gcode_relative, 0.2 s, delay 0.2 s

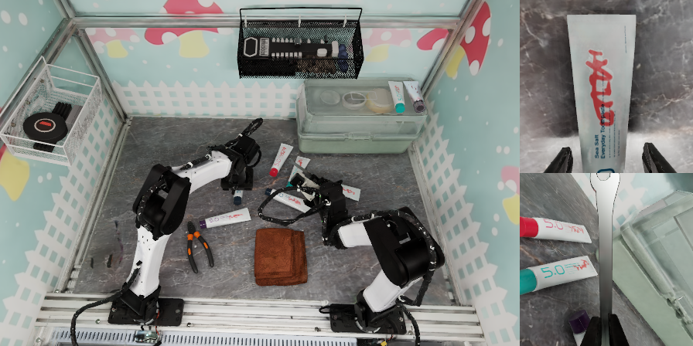R 395 -172 109, 93 18 -32, 36 -59 72, 8. L 411 75 30, 27 0 -96, 2 -100 1, 49. Camera -167 -17 970, 56 2 -83, 3 -100 0

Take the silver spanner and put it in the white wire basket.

T1 G91 G1 X1.5 Y2.6 Z-0.3 A-0.4 B-0.3 C0.7 S0.0
T2 G91 G1 X0.1 Y-0.2 Z6.0 A-0.1 B-0.2 C0.0 S50.0
